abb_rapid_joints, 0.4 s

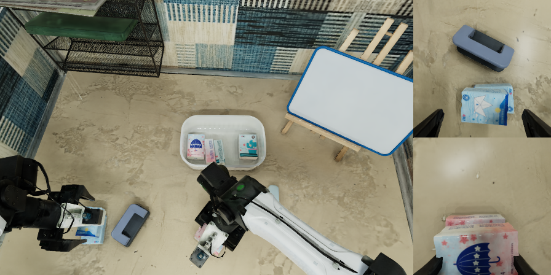R joints 46 110 78 -56 -20 -102, 210 -10 48, -25 27 -93, 55 83 9, 65. L joints 17 77 54 -68 22 107, 214 303 97, 7 -37 -93, -100 -2 -7, 91. Camera 145 -3 762, 42 4 -91, 8 -100 -1
T_ROB_R: MoveAbsJ [45.8,110.4,78.3,-56.2,-20.5,-102.2], vmax, fine, tool0;
T_ROB_R: g_MoveTo 64.8;
T_ROB_L: MoveAbsJ [16.7,76.8,53.9,-68.3,22.2,106.9], vmax, fine, tool0;
T_ROB_L: g_MoveTo 90.7;

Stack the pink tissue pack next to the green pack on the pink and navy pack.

T_ROB_R: MoveAbsJ [45.8,111.4,78.5,-56.7,-21.1,-102.1], vmax, fine, tool0;
T_ROB_R: g_MoveTo 24.8;
T_ROB_L: g_MoveTo 91.6;
